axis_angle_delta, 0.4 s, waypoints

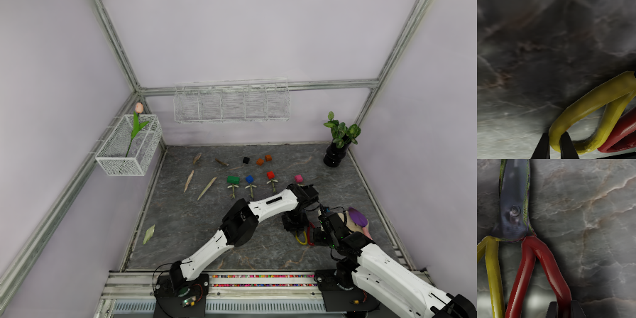R 170 -259 21, 48 4 -87, -7 -99 -8, 12. L 174 -163 18, -32 -15 -94, 2 -99 14, 10. Camera -131 63 880, 66 1 -75, -3 -100 -4

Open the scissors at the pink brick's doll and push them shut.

right position: 1.4 -2.2 0.2; rotation: 0.01 0.00 1.00 17.8; gripper: 0.0
left position: 0.0 -0.1 0.1; rotation: 0.08 0.04 1.00 0.5; gripper: 0.0
